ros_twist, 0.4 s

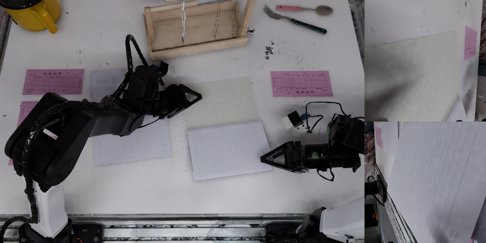R 188 -216 56, 5 89 -46, 9 -46 -88, 49. L 364 -24 32, 29 -82 -50, 0 -52 85, 49. Camera -4 -1 852, 35 1 -94, 0 -100 -1

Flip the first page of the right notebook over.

right_twist: {linear: {x: 0.012, y: 0.003, z: 0.026}, angular: {x: 0.00, y: 0.00, z: 0.00}}
right_gripper: {position: 0.050}
left_twist: {linear: {x: -0.001, y: -0.001, z: 0.000}, angular: {x: 0.00, y: 0.00, z: 0.00}}
left_gripper: {position: 0.050}
